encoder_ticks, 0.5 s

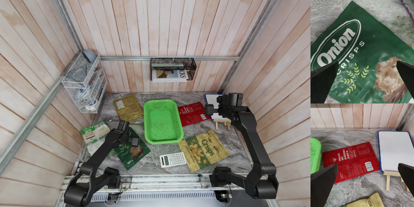R joints -1 69 75 -46 1 -1, 347 -310 290, 76 -2 -65, -1 -100 1, 86. L joints -15 66 38 -42 -2 -5, 233 248 73, 34 -6 -94, -17 -98 0, 86. Camera -119 68 896, 64 -1 -77, -1 -100 0
2041,2837,2898,1527,2056,2041,86,1876,2797,2481,1572,2028,1995,86

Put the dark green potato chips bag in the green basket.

2041,2837,2898,1527,2056,2041,86,1863,2795,2454,1595,2010,1961,86
